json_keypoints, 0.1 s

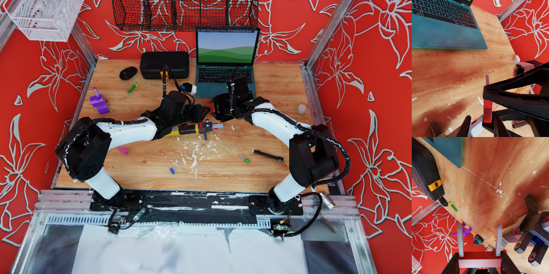R 353 -51 140, 41 61 -68, -75 -20 -63, 39. L 342 -26 140, 55 -70 -45, -37 -69 63, 25. Camera -154 -33 869, 46 0 -89, 2 -100 1
{"right": {"points": [303.6, -124.1, 221.4, 375.3, -45.2, 158.8, 331.1, -57.1, 121.2]}, "left": {"points": [276.9, 58.9, 193.9, 334.2, -41.0, 153.6, 350.5, -10.3, 125.5]}}

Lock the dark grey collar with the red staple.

{"right": {"points": [303.6, -124.1, 221.5, 373.5, -45.7, 157.4, 332.8, -56.6, 122.8]}, "left": {"points": [286.3, 46.7, 192.3, 345.3, -53.0, 154.2, 361.2, -23.6, 126.5]}}
